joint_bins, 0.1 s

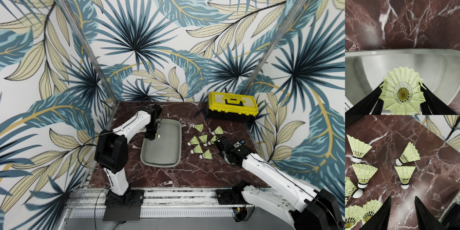R joints 27 62 37 -55 31 72, 201 -299 93, 35 -39 -85, -75 -66 0, 47. L joints -23 108 88 -68 -5 -108, 335 181 103, 5 8 -100, 100 -8 4, 59. Camera -43 58 798, 62 -2 -78, -1 -100 2

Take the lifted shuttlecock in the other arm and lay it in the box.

128 128 128 128 128 129 129 128 128 128 128 128 128 130
